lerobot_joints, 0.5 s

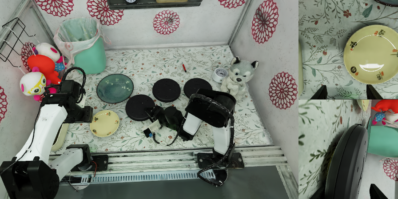R joints 53 112 21 68 0 -89, 239 17 34, 56 75 -35, 21 28 94, 55. L joints 0 55 44 -66 0 -1, 173 306 116, 24 1 -97, 1 -100 -1, 54. Camera -198 -1 832, 55 1 -84, -1 -100 -2
{"right_j1.pos": 53.3, "right_j2.pos": 112.1, "right_j3.pos": 21.1, "right_j4.pos": 67.7, "right_j5.pos": 0.1, "right_j6.pos": -89.1, "right_grip.pos": 61, "left_j1.pos": -0.2, "left_j2.pos": 54.8, "left_j3.pos": 44.1, "left_j4.pos": -66.2, "left_j5.pos": -0.5, "left_j6.pos": -1.0, "left_grip.pos": 59}

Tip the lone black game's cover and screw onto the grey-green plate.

{"right_j1.pos": 53.5, "right_j2.pos": 112.4, "right_j3.pos": 21.7, "right_j4.pos": 66.9, "right_j5.pos": 0.8, "right_j6.pos": -88.9, "right_grip.pos": 60, "left_j1.pos": -0.2, "left_j2.pos": 54.8, "left_j3.pos": 44.1, "left_j4.pos": -66.2, "left_j5.pos": -0.5, "left_j6.pos": -1.0, "left_grip.pos": 61}
